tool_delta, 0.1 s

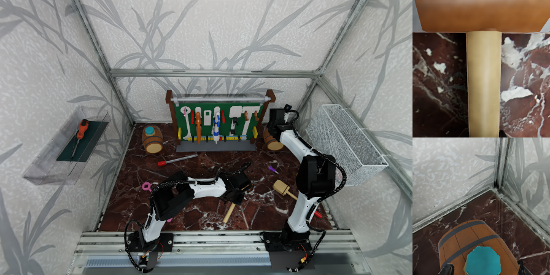R 423 675 660, 51 50 70, 81 0 -59, 49. L 166 865 307, 36 93 10, 81 -26 -53, 19. Camera 883, 1 77 64, 100 -1 0

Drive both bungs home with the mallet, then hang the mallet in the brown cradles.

R500500500500500500501 L509507483498503500481
